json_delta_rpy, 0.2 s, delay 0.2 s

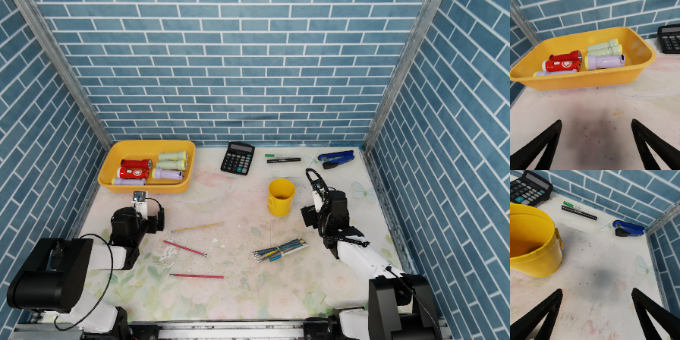R 368 -289 112, 81 -2 -59, 18 -94 28, 94. L 382 303 63, 90 4 -44, -2 -99 -13, 94. Camera -124 -62 888, 64 -1 -77, -1 -100 0

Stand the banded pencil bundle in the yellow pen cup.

{"right": {"position": {"x": -7.3, "y": 16.1, "z": 1.6}, "rotation": {"roll": -4.8, "pitch": 4.7, "yaw": 4.7}, "grip": 0.72}}
